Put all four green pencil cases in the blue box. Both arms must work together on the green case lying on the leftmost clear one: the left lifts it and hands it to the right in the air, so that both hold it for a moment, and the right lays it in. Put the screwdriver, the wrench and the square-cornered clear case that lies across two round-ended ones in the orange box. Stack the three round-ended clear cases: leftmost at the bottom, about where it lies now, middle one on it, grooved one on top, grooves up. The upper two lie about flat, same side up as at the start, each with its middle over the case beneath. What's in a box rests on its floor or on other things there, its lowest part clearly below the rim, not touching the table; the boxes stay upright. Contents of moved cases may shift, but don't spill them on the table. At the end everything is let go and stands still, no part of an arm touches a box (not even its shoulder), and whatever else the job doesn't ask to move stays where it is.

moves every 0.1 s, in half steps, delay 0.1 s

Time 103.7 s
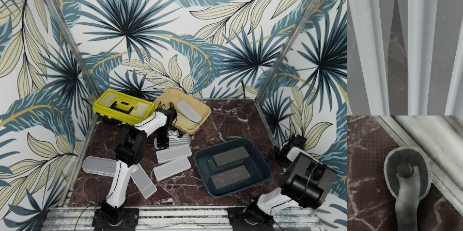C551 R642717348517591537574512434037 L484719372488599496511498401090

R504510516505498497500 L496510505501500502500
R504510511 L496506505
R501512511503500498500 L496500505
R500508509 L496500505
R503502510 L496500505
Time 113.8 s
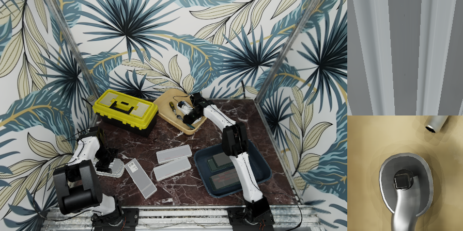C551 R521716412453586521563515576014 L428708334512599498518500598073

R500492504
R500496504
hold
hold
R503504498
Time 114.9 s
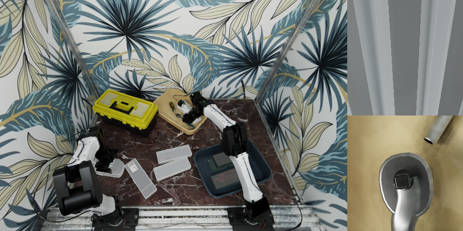C551 R520715413453585523562514577014 L428708334512599498518500598073

R502504499
R502502499
R503504498500500500514 L500500500499500498523
R502502499500500500512 L500500500499500498523
R502502499500500500510 L500500500499500498519
hold
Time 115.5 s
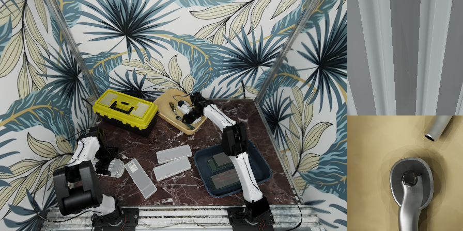C551 R520715413453585522563515577025 L428708333512599498518500598094

hold
hold
R503480494497500499500 L504478491496500497500
R505460488 L507458480491500496500
R506432490 L506434483491500496500
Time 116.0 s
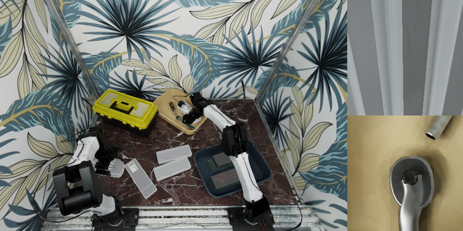C551 R521716412453586521563515577025 L428707332512599496518502598094

R503404494504500503500 L507420487
R503388498509500504505 L508422486499502498500
R506394490507500505505 L508430482
R512404480504500503517 L511442478499502498500
R515406478504500503514 L508450482
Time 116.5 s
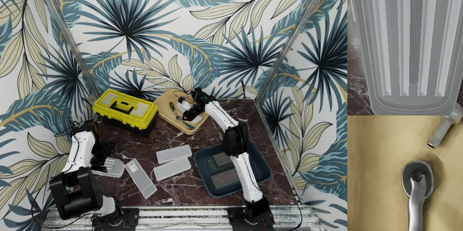C551 R521705411453585522562515577032 L428693332512599496517502598094

R519414476504500503524 L507458484
R519422476503500501518 L505462488502502499500
R517434477501500502526 L504468491
R515448478500500500518 L505472493
R514456481500502500521 L504474495
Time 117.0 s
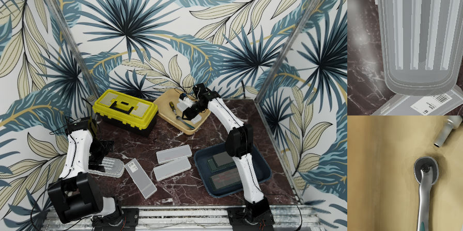C551 R522696408452585522562515577072 L428686330512599495517502598094

R513458481500502500512 L503478498503502498500
R514456483502502499512 L502478499
R514456485502502499506 L502478499504502500500
R516456484502502499505 L503476498
R516456484 L505476497
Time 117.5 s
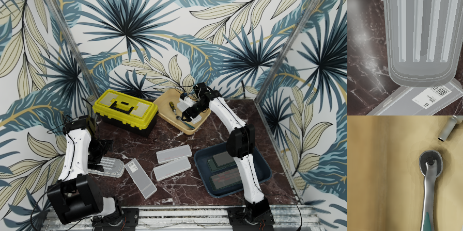C551 R523693406452585521562516577093 L428683329512599496517502598094

R513460486 L503482498
R512464489 L504488500
R512468493 L504492500
R512472493 L503494501
R510470494 L504494503
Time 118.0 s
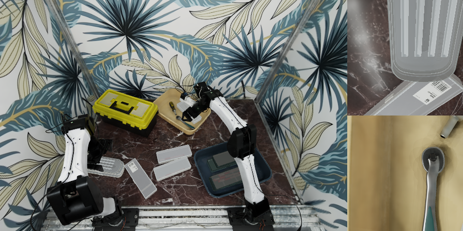C551 R523691405453586521562516577094 L428681329512599496517502598094

R510470494 L504494503
R510472497 L502494503
R506480499 L502494503
R504492500 L502498503
R503504501 L503500501
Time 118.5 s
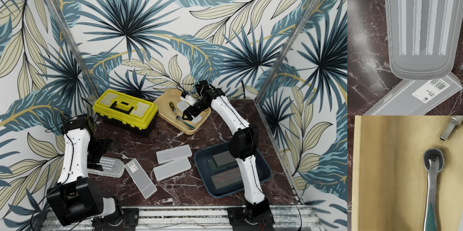C551 R524687404452585522562515577094 L428681329512599497518501598094

R504506503
R501506502
R499506503
R499504503
R499504503
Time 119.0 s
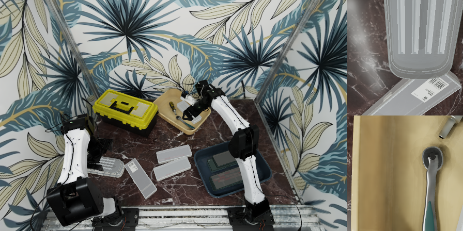C551 R524687404453585522562515577094 L428680329512599497518500598094

R499504503
R499504503
R499504503
R498504501
R498504501
R499504503
R499504503
R499504503
hold
hold
R498504501
R498506501
R500506500
R500506500
R500506500
R500504500
R500504500
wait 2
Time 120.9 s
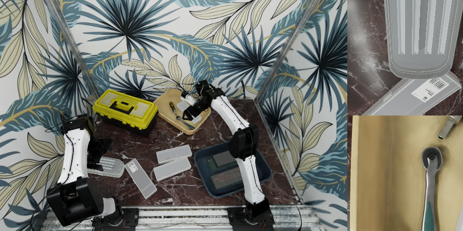C551 R524687404453585522562514577094 L428680329512599497518500598094

hold
hold
hold
hold
hold
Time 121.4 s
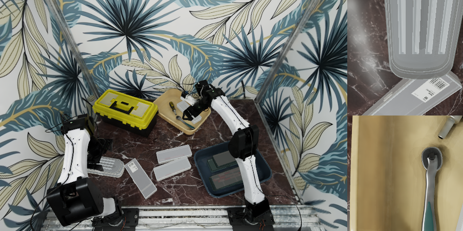C551 R524687404453585522562514577094 L428681329512599497518501598094

hold
hold
hold
hold
hold
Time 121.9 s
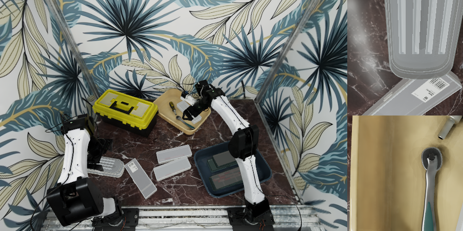C551 R524687404453585522562514577094 L428681329512599497518501598094

done
